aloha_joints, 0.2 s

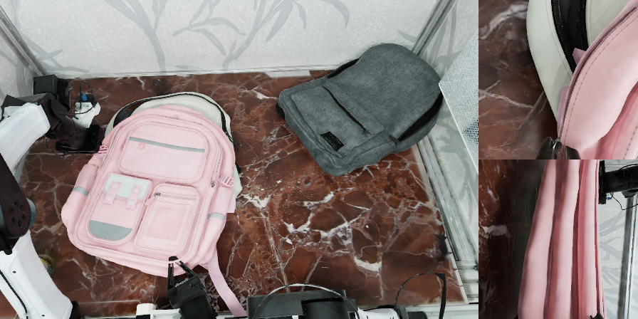R joints 91 128 47 65 63 -76, 142 115 65, 89 44 -13, 11 7 99, 41. L joints 8 120 92 -48 8 12, 446 339 62, 23 -11 -97, -11 -99 9, 8. Camera -7 -26 789, 48 0 -87, -4 -100 -2
[0.131, 2.100, 1.600, -0.844, 0.138, 0.207, 0.09, 1.591, 2.234, 0.813, 1.142, 1.105, -1.332, 0.44]

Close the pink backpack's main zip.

[0.133, 2.037, 1.515, -0.807, 0.125, 0.184, 0.05, 1.591, 2.234, 0.813, 1.142, 1.105, -1.332, 0.01]
